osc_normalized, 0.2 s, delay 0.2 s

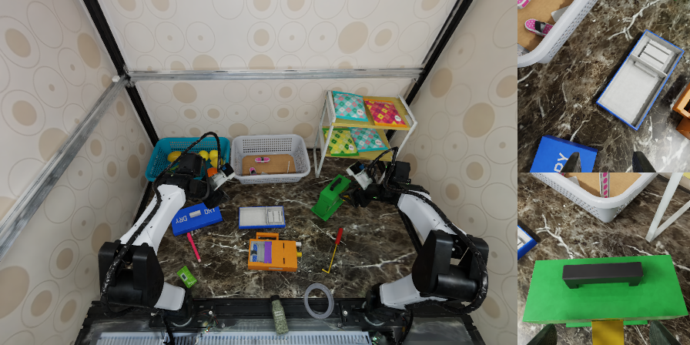R 377 -273 166, 55 53 -65, 69 -72 -1, 69. L 341 186 189, 37 -51 -78, -81 -59 1, 37. Camera -122 65 875, 64 0 -77, 0 -100 0

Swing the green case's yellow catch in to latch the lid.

[-0.015, -0.033, 0.012, 0.012, -0.011, 0.005, -0.07, 0.000, 0.000, 0.000, 0.000, 0.000, 0.000, 0.21]
